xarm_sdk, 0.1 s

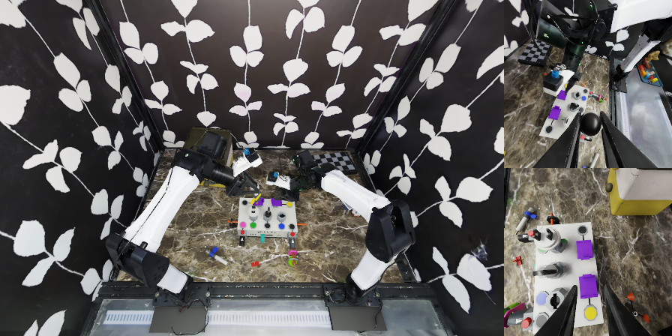R 336 -46 163, 12 61 -78, 99 -14 4, 37. L 254 54 333, -1 -83 -56, -95 -17 26, 28. Camera -118 68 886, 63 -1 -77, 0 -100 1
right.set_servo_cartesian([336.0, -46.1, 162.6, 177.2, -38.3, 83.7])
right.set_gripper_position(338)
left.set_servo_cartesian([254.0, 54.0, 332.8, 155.2, -51.6, -59.9])
left.set_gripper_position(252)

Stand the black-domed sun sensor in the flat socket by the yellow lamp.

right.set_servo_cartesian([330.7, -46.4, 151.2, 179.6, -33.2, 86.3])
right.set_gripper_position(331)
left.set_servo_cartesian([255.3, 53.5, 331.1, 155.2, -51.4, -59.8])
left.set_gripper_position(156)
